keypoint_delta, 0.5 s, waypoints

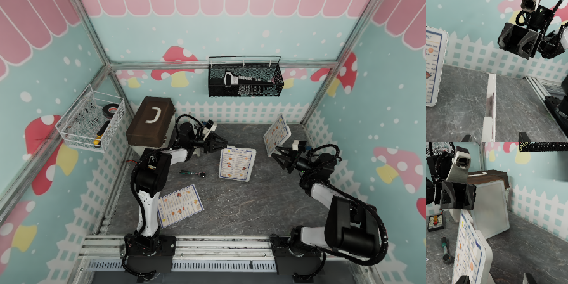R 282 632 447, -83 0 56, 56 2 83, 37. L 56 654 509, 99 -1 -15, -14 -29 -95, 30. Camera 881, 0 78 62, 100 0 0

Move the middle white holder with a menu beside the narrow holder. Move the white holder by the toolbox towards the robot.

R500500500497500496503500504 L489496502500499496501502505
